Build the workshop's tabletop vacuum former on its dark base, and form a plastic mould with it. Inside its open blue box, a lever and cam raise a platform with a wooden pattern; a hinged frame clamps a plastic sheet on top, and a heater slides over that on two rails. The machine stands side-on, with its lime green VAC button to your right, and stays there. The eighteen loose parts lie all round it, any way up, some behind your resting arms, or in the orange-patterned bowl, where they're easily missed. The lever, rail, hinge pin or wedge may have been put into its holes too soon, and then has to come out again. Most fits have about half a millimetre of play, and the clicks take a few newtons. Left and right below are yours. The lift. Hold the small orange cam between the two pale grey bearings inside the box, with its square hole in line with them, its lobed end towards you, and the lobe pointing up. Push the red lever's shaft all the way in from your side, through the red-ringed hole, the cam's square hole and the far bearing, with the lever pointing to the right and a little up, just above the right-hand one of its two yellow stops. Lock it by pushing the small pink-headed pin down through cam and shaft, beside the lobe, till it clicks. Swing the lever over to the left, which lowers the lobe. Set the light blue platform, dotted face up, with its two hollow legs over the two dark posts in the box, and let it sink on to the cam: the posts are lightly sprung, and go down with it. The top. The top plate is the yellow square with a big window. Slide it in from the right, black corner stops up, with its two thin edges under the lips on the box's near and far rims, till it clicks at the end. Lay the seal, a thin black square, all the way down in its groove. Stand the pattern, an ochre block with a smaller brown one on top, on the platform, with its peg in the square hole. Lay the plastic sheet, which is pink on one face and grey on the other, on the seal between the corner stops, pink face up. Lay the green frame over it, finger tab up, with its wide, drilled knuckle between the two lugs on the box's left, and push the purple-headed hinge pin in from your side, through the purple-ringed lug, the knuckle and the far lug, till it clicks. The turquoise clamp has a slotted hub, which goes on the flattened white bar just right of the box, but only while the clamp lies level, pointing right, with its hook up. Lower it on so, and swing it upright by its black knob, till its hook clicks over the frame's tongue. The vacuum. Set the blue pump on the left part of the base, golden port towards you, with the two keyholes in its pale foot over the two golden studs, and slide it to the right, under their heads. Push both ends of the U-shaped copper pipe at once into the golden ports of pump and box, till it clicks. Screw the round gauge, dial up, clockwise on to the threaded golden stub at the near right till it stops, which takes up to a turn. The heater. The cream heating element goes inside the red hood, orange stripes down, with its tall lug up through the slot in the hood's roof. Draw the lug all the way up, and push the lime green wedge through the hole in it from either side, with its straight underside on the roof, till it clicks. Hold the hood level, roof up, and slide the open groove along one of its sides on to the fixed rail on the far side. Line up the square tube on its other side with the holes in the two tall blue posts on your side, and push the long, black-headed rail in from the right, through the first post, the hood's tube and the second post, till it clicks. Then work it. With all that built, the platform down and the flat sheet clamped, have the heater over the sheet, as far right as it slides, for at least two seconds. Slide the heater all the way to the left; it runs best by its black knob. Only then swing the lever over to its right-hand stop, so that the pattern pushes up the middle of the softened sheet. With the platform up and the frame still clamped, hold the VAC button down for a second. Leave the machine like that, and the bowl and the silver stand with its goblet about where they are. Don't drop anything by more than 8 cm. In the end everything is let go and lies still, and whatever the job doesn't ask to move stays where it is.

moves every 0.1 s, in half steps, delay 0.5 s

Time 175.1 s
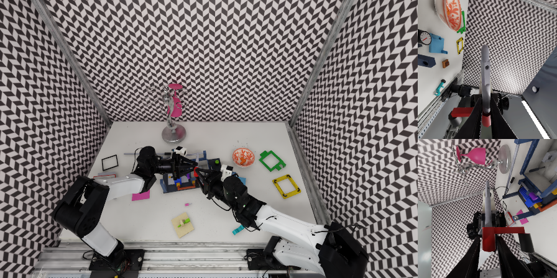C551 R489662345426521563500595468030 L489665351600501501501403524012

hold
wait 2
R500498500500500500495
R500498500500500500495
hold
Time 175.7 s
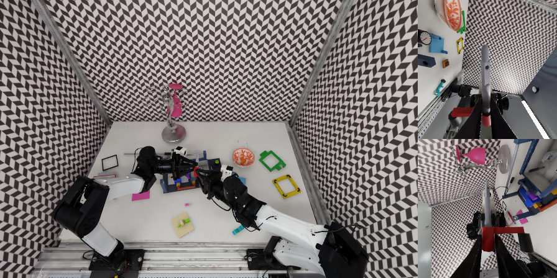C551 R489662345426521563500595468024 L489665351600501501501403524012

hold
hold
R500496500502500501488
R500496500502500501488
R500496500502500501489
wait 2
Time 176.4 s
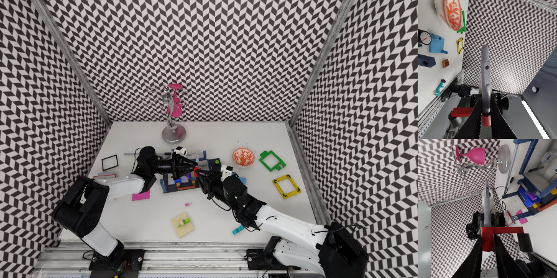C551 R489662345425522563500595468021 L489665351600501501501403524012

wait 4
L500500500502500501514
L500500500500500500513
L500500500500500500512
hold
hold
hold
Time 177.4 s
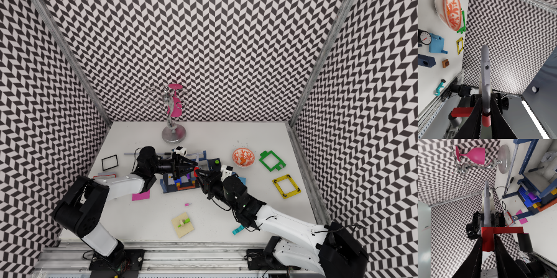C551 R489662345425522563500595468021 L489665351600501501501403524012

L477502500
L458502500
L446502496
L465498490
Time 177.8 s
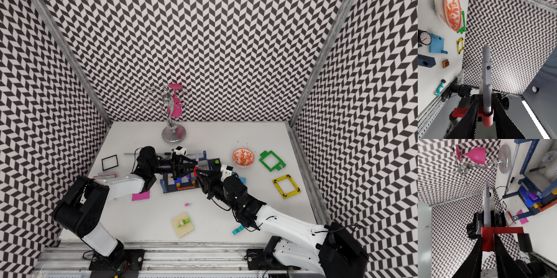C551 R489662345425521563500595469021 L489665351600501501501403524024

L474496485502508501500
L478498484502508501500
L473500487502506501500
L477504488499506502500
L481506487497506501500
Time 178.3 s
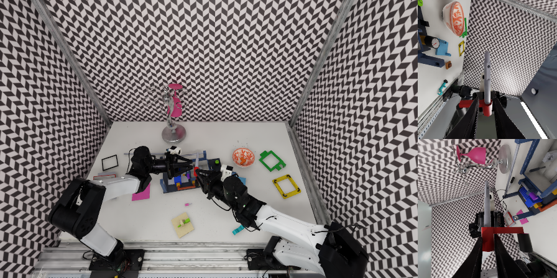C551 R489662345425521563500595469021 L483665353600501505500403525024

L483506488497508501500
L483508488497506501500
L482506490497506501500
L487506487497506501500
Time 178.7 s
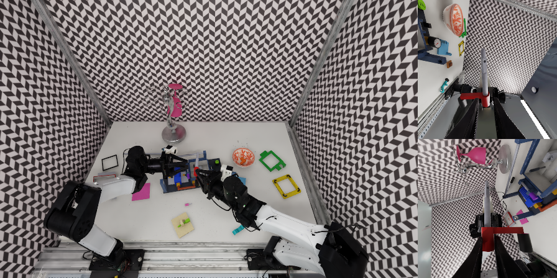C551 R489662345425521563500595469021 L479664353600501504500403523024

L493504489497506501500
L499506489496506501500
L499506489496506501500
L501506492496504501500
